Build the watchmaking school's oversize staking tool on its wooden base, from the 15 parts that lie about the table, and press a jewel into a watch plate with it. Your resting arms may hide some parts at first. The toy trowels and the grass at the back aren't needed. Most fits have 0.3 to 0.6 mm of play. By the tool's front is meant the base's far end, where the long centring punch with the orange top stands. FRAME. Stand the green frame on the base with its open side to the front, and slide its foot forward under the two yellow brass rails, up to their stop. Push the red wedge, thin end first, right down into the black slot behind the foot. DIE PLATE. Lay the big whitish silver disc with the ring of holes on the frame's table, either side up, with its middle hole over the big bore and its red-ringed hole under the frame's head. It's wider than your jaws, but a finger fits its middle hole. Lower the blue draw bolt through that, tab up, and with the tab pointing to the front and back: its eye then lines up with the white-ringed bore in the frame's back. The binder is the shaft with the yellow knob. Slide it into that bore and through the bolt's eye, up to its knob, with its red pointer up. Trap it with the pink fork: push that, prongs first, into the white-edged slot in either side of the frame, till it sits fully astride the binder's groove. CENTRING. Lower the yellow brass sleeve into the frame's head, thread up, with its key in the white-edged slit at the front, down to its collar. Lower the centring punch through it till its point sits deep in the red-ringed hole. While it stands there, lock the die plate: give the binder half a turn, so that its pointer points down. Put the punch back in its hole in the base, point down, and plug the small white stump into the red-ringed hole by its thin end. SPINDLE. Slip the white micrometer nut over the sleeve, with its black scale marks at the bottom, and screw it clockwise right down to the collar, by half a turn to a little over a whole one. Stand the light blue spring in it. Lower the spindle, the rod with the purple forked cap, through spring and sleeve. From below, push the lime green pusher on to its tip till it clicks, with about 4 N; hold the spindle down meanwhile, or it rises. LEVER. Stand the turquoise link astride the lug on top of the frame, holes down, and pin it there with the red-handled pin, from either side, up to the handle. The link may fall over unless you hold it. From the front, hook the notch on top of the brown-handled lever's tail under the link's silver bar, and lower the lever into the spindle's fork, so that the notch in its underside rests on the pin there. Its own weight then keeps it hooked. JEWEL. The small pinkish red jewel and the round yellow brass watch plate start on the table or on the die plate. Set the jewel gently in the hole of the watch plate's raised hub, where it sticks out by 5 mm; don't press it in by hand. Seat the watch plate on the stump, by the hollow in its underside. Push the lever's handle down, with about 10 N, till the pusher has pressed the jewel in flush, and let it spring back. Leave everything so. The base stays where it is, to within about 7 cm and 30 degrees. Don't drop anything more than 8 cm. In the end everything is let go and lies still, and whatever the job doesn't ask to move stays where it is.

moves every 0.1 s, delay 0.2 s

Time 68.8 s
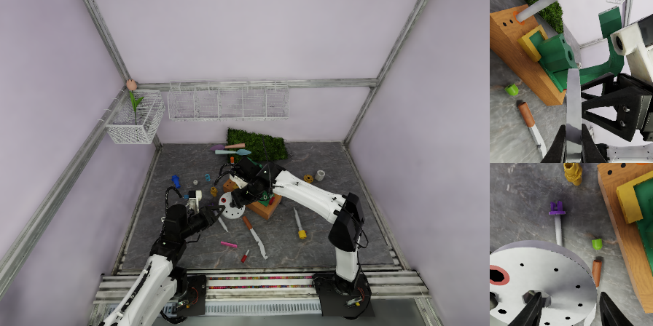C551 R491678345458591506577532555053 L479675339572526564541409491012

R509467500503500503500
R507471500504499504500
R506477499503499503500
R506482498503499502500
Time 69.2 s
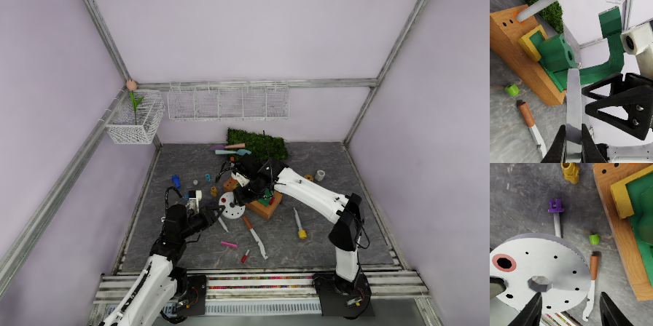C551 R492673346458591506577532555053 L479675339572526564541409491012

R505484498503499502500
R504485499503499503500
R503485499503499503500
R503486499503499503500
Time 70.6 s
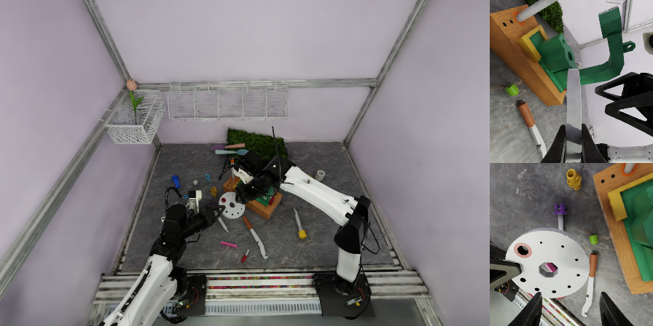C551 R494668345456589508576532556053 L479675339572526564541409491012

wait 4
R507496494499500497500 L500490491499504496490
R515491488498500495500 L500479482498508492490
R526481486500500495500 L502476490499510490490
R533469488503500495500 L507479501500512490490
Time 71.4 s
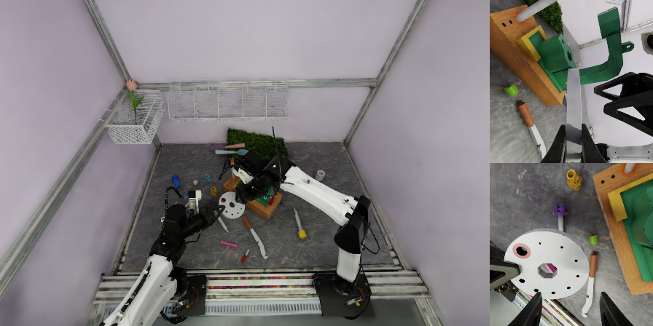C551 R494668344457590507576532556053 L478672338573524564538408490012

R535462490505501497500 L510490508499512491490
R541464495506501498500 L510499515497510492490
R545472498507501498500 L509497517500509493490
R544480499506501497500 L508495517502507494490
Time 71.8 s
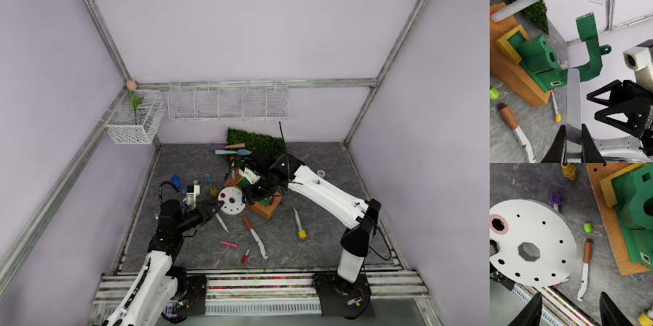C551 R503661341459591508577530557053 L479669341580518558530405489012

R544489492505500495500 L508494521502507493490
R543493487505499495500 L509496524501508492490
R547502487504499494500 L509499525500509492490
R549505491504499494500 L509499522500509492490
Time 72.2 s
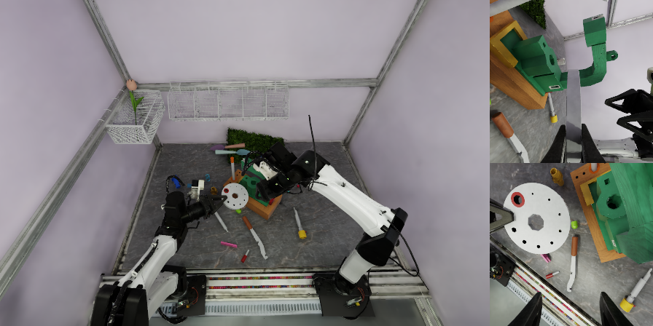C551 R515656341459590514578526557053 L481670349584515553524403490012

R546507496504499494500 L509496517501509492490
R544509497504498494500 L509495516500509491490
R543510496504498494500 L509496517499510491490
R542510496504498494500 L508498517497510492490
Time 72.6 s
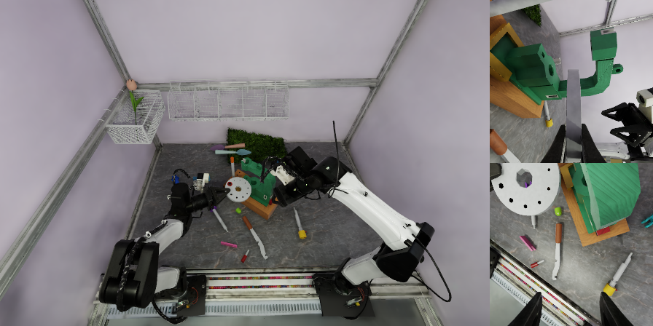C551 R530658339463592516579522557053 L484672358588510547516402491012

R541508496504497495500 L510499517496510492490
R542508497504497495500 L511499517495510492490
R541509497504497495500 L512501517494510492490
R541509496504497495500 L512503514494508493490
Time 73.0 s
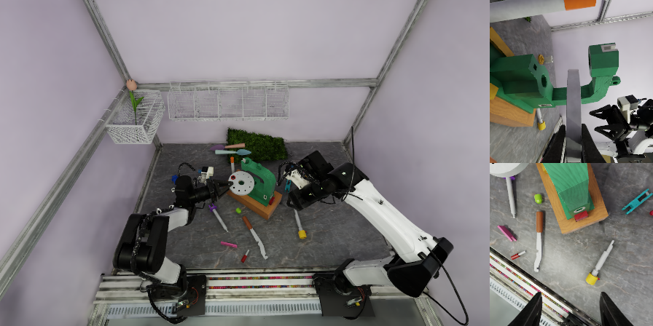C551 R544662338468593519581516557053 L486671366592504540507401492012

R540510495504496495500 L511503512494507494490
R538509496503495495500 L510504509494506496490
R537509496503495496500 L508504504494505497490
R535509496502495496500 L505506499495503499490
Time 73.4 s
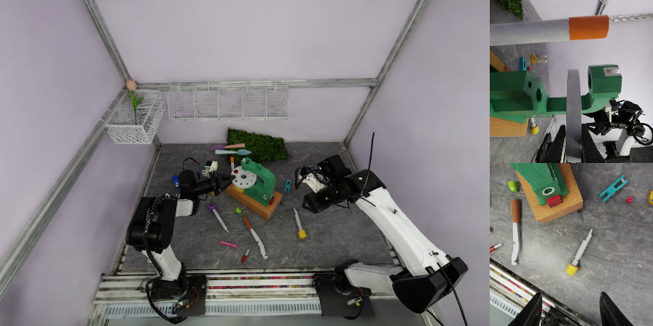C551 R559666338473594523582510556053 L489671372594499535501400495012

R532509495502496497500 L503508496495502499490
R521506495502495498500 L502509496495502500490
R516504495501496498500 L502509496495502500490
R513504496501496499500 L502510496495502500490
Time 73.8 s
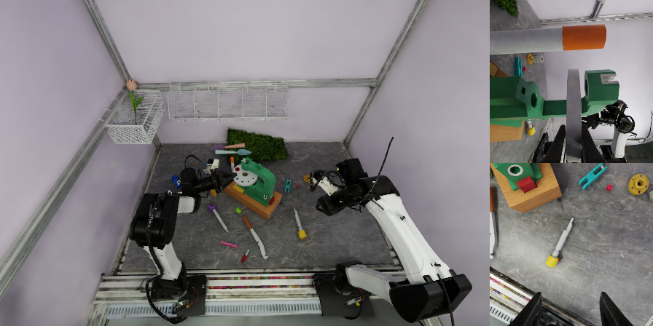C551 R571669337477594525583505555053 L489670373594497534499400495012

R514504497501498499500 L502510497495502500490
R512504496 L501509497496501500490
R508502497 L501506498
R506501497500498500500 L500504498
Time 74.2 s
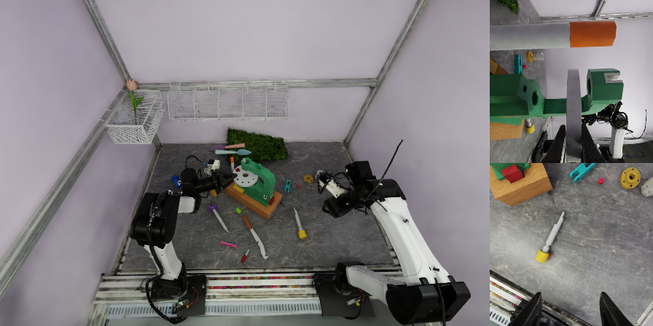C551 R576670337479594526583503556053 L490671373595498533499400498012

R503501497 L500503498
R503502496499500500500 L500503498
R504502496499501501500 L500502499
R505502496499502501500
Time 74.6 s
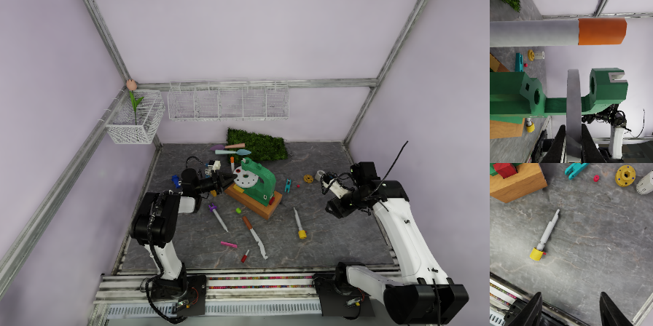C551 R579671337480594526583502556053 L490672372595499532499400499012

R503501496
R500501496
R498500497
R498500497
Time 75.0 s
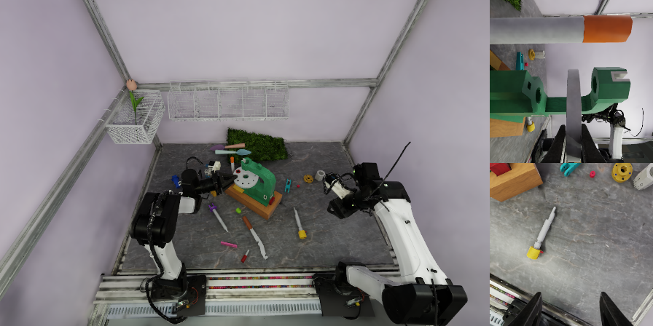C551 R580671337480594527584502555053 L490672372595499532499400499012

R498500497
R498500497
R498500497
R499500497
R499500498
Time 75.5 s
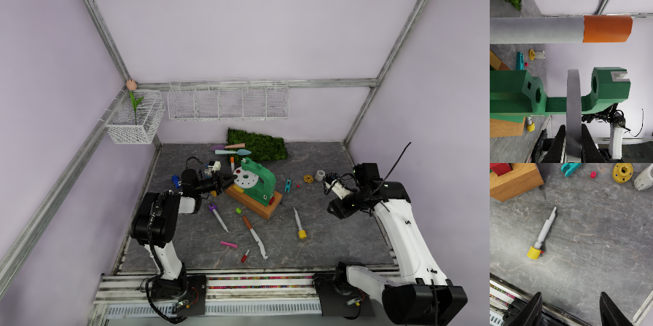C551 R580671337479594527584503555053 L490672372595499532499400499012

R500501498
R500501498
R500501498
hold
hold
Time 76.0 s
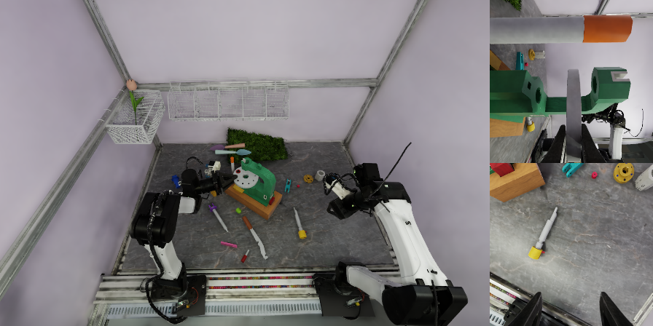C551 R580671336479594527583503555053 L490672372595499532499400499012

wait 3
L500500501
L500501502500499500490
L502502502
L503504502
L504505502
L505506503
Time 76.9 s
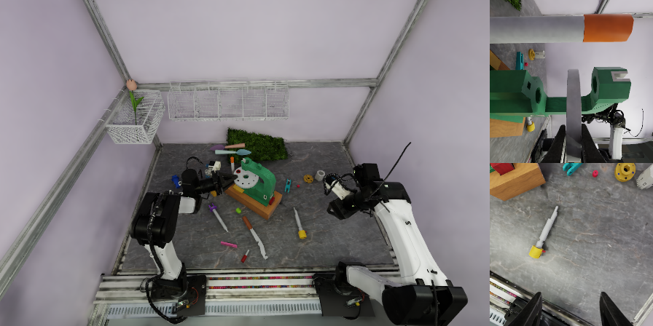C551 R580671336479594526583503555053 L491673372595499532499400500012

L508508505501498499490
L511510506502498499490
L512511507
L510509507
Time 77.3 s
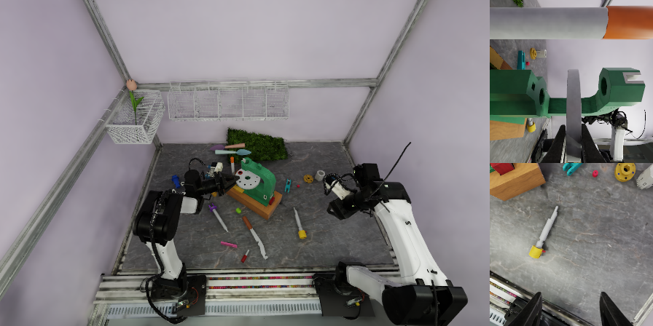C551 R580671336479594526583503555053 L493676373595499532499400501012

L508504507503498499490
L505500507503498499490
L505498507503498499490
L505498507503499499490
